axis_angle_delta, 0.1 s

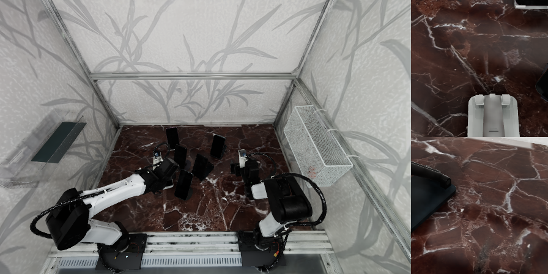R 382 -260 81, 91 7 -40, 13 -98 12, 95. L 301 167 125, 68 22 -70, 24 -97 -6, 95. Camera -123 -57 890, 64 -1 -76, -1 -100 0

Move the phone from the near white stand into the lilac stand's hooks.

right position: 0.0 0.0 0.0
left position: 0.4 -0.8 0.2; rotation: -0.98 -0.13 -0.18 3.6
